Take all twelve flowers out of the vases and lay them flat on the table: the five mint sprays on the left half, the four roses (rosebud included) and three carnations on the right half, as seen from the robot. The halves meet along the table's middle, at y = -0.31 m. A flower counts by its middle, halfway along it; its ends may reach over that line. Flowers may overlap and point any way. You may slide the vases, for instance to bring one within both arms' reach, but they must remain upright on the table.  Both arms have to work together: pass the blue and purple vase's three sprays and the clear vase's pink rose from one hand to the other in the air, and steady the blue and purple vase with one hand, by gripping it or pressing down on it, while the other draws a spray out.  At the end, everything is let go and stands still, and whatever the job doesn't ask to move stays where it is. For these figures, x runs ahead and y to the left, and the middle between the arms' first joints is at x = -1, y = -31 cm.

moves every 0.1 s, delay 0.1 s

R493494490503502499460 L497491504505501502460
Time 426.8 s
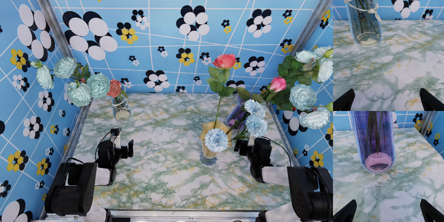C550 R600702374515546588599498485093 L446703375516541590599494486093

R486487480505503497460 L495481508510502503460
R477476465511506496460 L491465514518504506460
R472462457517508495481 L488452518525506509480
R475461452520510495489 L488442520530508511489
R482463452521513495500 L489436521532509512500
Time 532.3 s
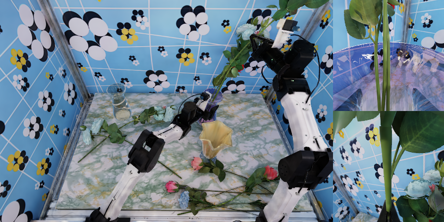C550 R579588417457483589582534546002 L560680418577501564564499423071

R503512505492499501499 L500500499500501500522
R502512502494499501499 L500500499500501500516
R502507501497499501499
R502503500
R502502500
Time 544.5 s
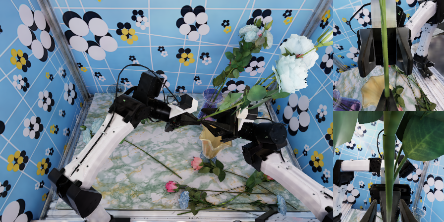C550 R524604334408462506516476596033 L526618338594529484477524406002

L500497500
L500497500
R507502500 L500497500
R515505499 L500497500
R527510497 L500497500
R536514493 L500497500
R535512489502497500500 L500497500
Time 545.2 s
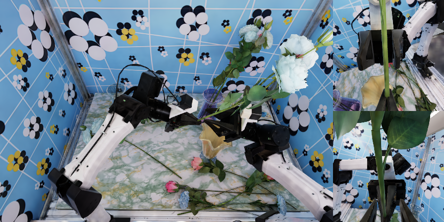C550 R529606336408462510519478596033 L526618338594529484477524406002

R530510485503495499500 L500497500
R524509491501497499500 L490507501500496502499
R521512501497500498500 L479518503499493505499
R520521523491505498500 L463534504497488510499
R521529541486509498500 L449543505497484513499
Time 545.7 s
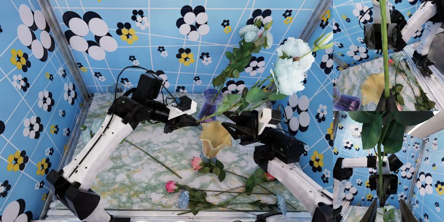C550 R542609336409460512523478595033 L524621338594531487479523405002

R523536555482513500500 L442551504497482516499
R525540561481514502500 L440555502497481517499
R527541564481516503500 L440557501497482518499
R530541566482517504500 L439559500497482519499
R531541565483518505500 L439559499496482519499
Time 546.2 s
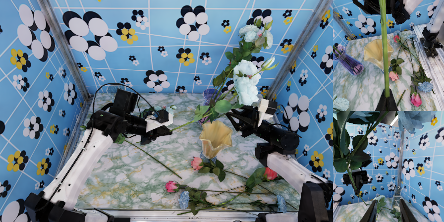C550 R552621356414464535539498592033 L502639341587548509500518402002

R533540563484518505500 L439560497496482519499
R533539562485518505500 L439559495496482519499
R535536562486519504500 L439558494496483519499
R534535561488519504500 L438558493495483519499
R534536561488519504500 L438558492495484519499
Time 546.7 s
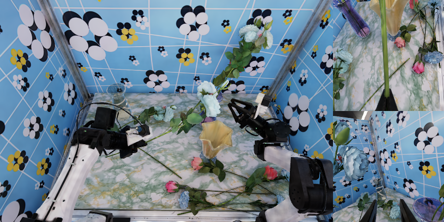C550 R564638380427470561557522579033 L478660343569566528522518404002

R532537559488518504500 L439559489494484519499
R531536558488517503500 L441559487494485519499
R524529552491515502500 L443559486495486520499
R518523548493513501500 L445559486495488521499
R506513540496509500500 L450559487495489520499
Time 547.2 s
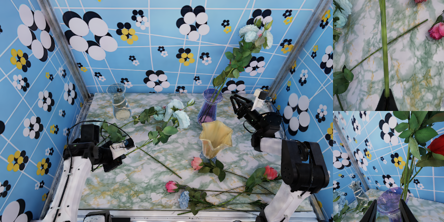C550 R575652401443477579570538561033 L454682340544582536539518410002

R496505534498505500500 L454557488496490519499
R494501521 L463553490497493516499
R492502511 L471549493499495513499
R495504505 L482544497500497508499
R496504504 L489544499500499505499
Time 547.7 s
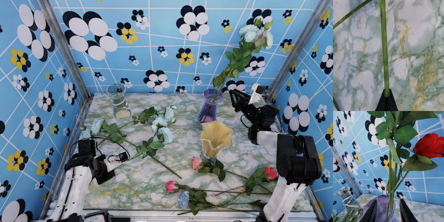C550 R576653411450479584573541554033 L440703336523591535545522414002

R496504503 L494536500
R495503503501499498500 L496527501
R495503502 L497515501502499501525
R496501501 L498509499501499500525
R497499500 L499507495499499500518
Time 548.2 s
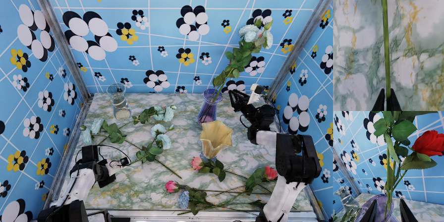C550 R576654412450480584574540554033 L438713337520591537545525414017

R499498499 L500508492
L501508490496499499500
L501509489496499499500
L501508490496499499500
L500505492497500499500
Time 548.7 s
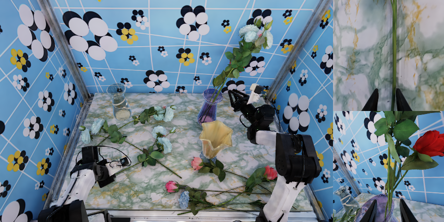C550 R576654412449480584574540554033 L438714337520591537545526414026

L500502496
L501501497
L502501498
L502501498
hold
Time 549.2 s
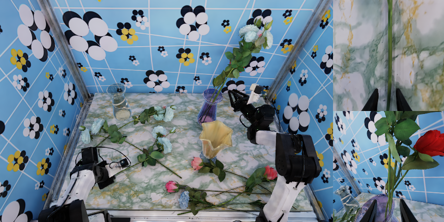C550 R576654412449480584574539555033 L438715336520591536546524414026

hold
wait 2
L499488496
L496476492
L495462491501500500540
L495453491502500499540
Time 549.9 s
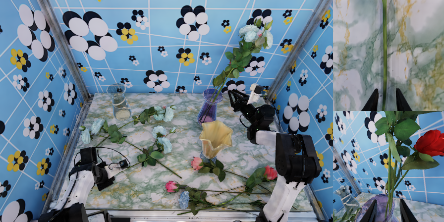C550 R575654412449480584574539555033 L437713334519592534545523414035

L506457498502501496540
L516464503501502492527
L532473517502503487518
L543476530504503483505
L553480544506502479500
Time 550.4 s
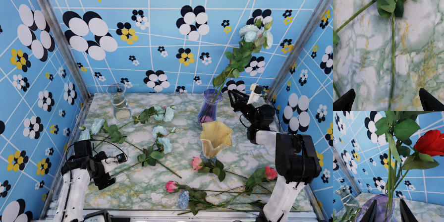C550 R575654412449480584574539555033 L441699335525590537544523413091

L557479555508499477500
L560476562510498476500
L563473566512497475500
L564471568514497475500
L565470568514497474500
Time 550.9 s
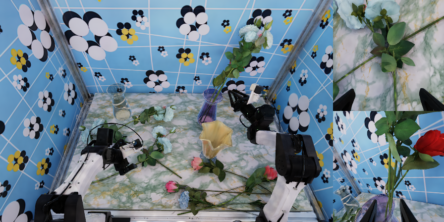C550 R575654412449480584574539555033 L464698351548580536544513411092

L567467568514497474500
L568465568515498473500
L570462566515498473500
L570461564515498472500
L571460562515499471500
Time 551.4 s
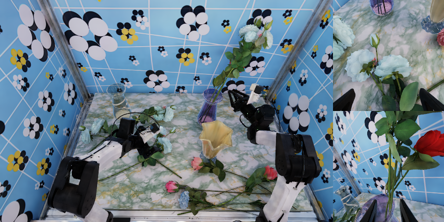C550 R575654412449480584574539555033 L489696370567562541546508412092

L571459561516499470500
L572458559516499470500
L572457556516499469500
L573455553517500468500
L571455550517499467500
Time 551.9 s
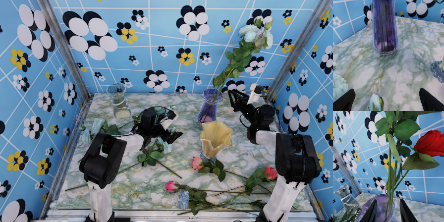C550 R575654412449480583574539555033 L516693390582536545547502412092

L565458545515499470500
L558460539513498473500
L545463532511497480500
L534467527509496486500
L519474518506496491500
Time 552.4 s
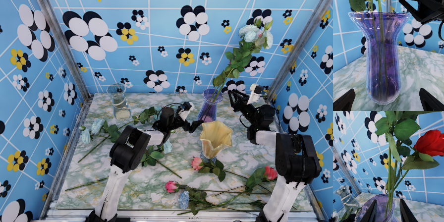C550 R575654412449480584574539555033 L541687404589508545545499411092

L508481512504496493500
L502488507503497495500
L501491506503497496500
L501491506503497496500
L501491506503497496500
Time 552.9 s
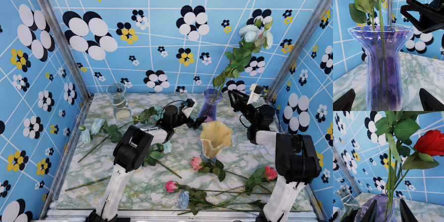C550 R575654412449480584574539555033 L544684406589504546546499411092

L501491505503498497500
L501491503503499497500
L501493501
L501496500
hold
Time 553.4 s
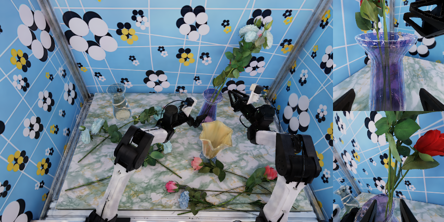C550 R575654412449480584574539555033 L544681408588499548548500412092

L501502499
L500502500
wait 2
L505501503499500501500
L510502507
R495499508499502499500 L516503511498499501500
R489497516498504498500 L520506512497499502500
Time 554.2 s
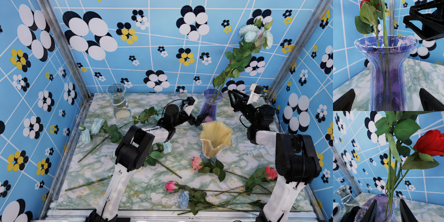C550 R575654412449480584574539555033 L547680409588497548548501412092

R485495524497507498500 L522509513496499503500
R483494531496508497500 L522510514495499503500
R487499533495508498500 L520510513495499503500
R491507536494508498500 L518510512495499503500
R494516534493506498500 L515509510495499503500
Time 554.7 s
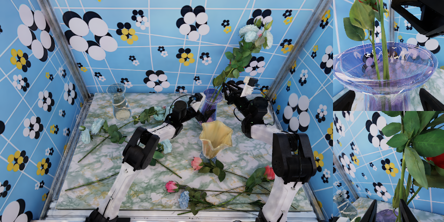C550 R568646418452479585576537553033 L556679414588497548548501412092

R495524532492505498500 L512508509495499503500
R497525525492503498500 L508507507496499503500
R498522520493503499500 L506506505496499503500
R500521516494503499500 L503507503496499502500
R502522514494503499500 L502508502497499502500
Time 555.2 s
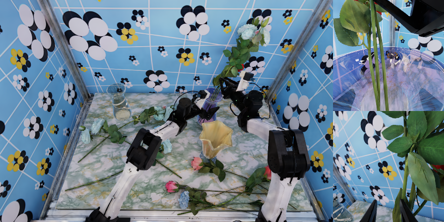C550 R566646424454480587578538550033 L560678417588498548548500412092

R502522513494503499500 L501509501497499502500
R502522513494502499500 L500508501497500502500
R502522513494502499500 L500507500497500502500
R502522511494502499500 L500505500
R503521508494502499500 L500504500
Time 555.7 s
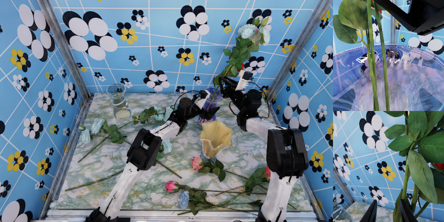C550 R566647426455481587578538549033 L561679417587500549549499413092

R502515504496502499500 L500503500
R502507502
R501502500
hold
R499495498
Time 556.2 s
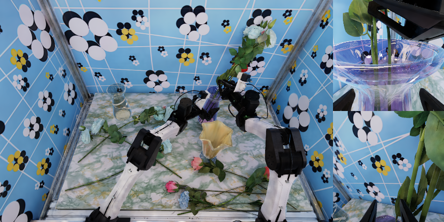C550 R567653428457487589580540545033 L561681417587502549549498413092

R499494498
R499495498
R499495498
R499495498
R499495498
R499495498
R499496498
R499496498
R499497498
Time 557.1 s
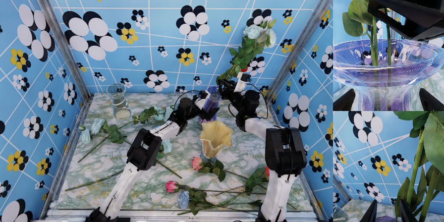C550 R567652428457486589580540545033 L561681417587502549549498413092

R499499499
hold
L500499500501500500467
L500499500501500500467
L500499500501500500482
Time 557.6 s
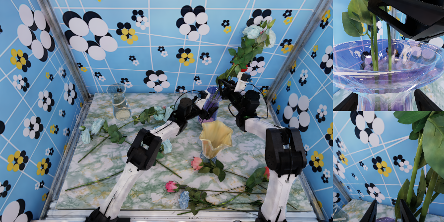C550 R566651428456485589580539546033 L561680417587502549549498413075

L500499499501500500488
L500499499501500500488
L500499499501500500488
R500500500499500500467
R500500500499500500467
R500500500499500500486
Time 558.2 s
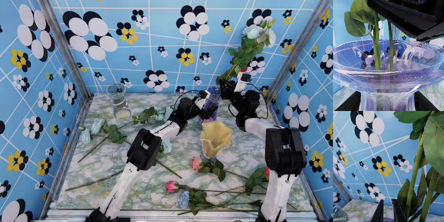C550 R566652428456485589580539546007 L561680417587502549549498413072

hold
hold
hold
R502490496501500499500
R504480492503499499500
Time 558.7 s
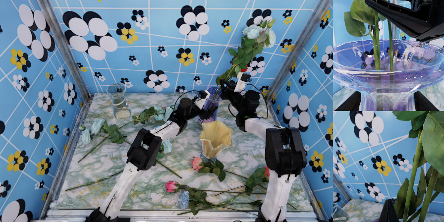C550 R566652428456486589580540546000 L561680417587501549549498413072

R505461489506500496500
R506441486508500494500
R504424484510500491500
R503414484511501490500
R503413485510501489500
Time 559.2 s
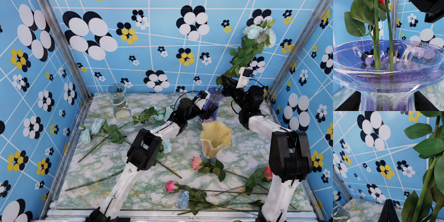C550 R566640425455485588581533548000 L561680417587501549549499413072

R502420486507502489500
R502428491503501490500
R502434494499501492500
R503437495498501495500
R505441495497502497500
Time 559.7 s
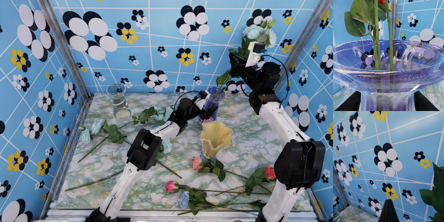C550 R566607422454480586585519550000 L561680417587501549549499413072

R507453497496502498500
R507467502494502499500
R507487507492501499500
R508499511491501500500
R507510511492501500500 L500499500499500500521
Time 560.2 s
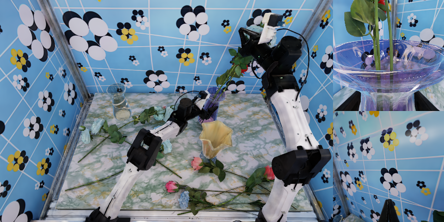C550 R566582417454477586585515550000 L561680417587501549549499413072

R506512510494501500500 L500500500499500500521
R504511508495501500500 L500499500499500500516
R504507507
R504505506
R504503505
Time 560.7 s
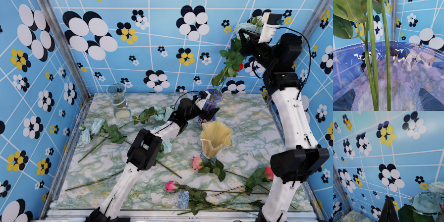C550 R567584418454482587586518549000 L561681417587501549549499413092

R504502504
R504500503 L499498501
R502499501 L499498501
R501498500 L499497501
L499497501
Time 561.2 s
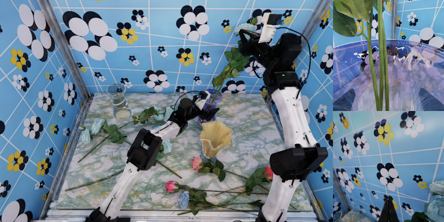C550 R568585420455483588586518548000 L561681417587502549549499413092

L499497501
L499497501
L499497501
L500497501
L500497500
L500497500
L500497500
L500498500
L500498500
L500497500
L500497500
L500498500
L500498500
L500498500
L500498500
L500498500
L500498500
L500498500
L500498500
L500498500
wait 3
R498506501498505500530
R496512502495511501530
R494524503490520502521
R490531500487526502500
R490531491486531501500
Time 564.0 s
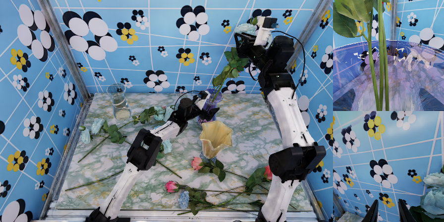C550 R567592423465489593590522536030 L561681417587502549549498413092

R497529486486534500500
R505533483486538500500 L500499500501500500467
R510539482486539500500 L500499500501500500467
R511547479486540500500 L500499500501500500482
R511552476486541500500 L500499500501501500487
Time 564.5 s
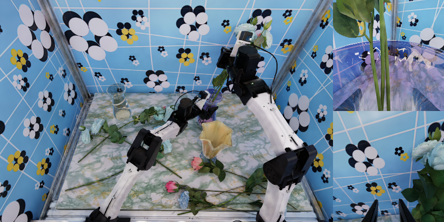C550 R560607421501507600597525497030 L561681417587502550550498413073

R511552474488540499500 L500499500501501500487
R511554474489539498500 L501499500501501500487
R512560480490535497500 L501499499
R513564485490531495500
R517551496492523495500
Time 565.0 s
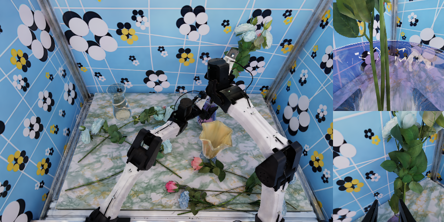C550 R560624414541518590587523456030 L561681417587502550550498413073

R520534505495516496500
R516518504498509498500 L502499499
R510506501499506499500
R508499497500504500500
R504499496500503499500
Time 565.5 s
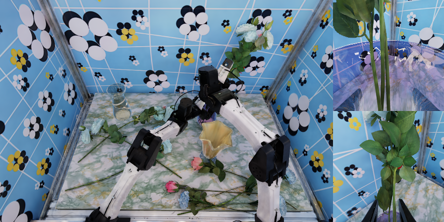C550 R563635415553521582580517443030 L561681417587502549549499413073

R503502497
R503503497
R502503497
R501503498
R501503498
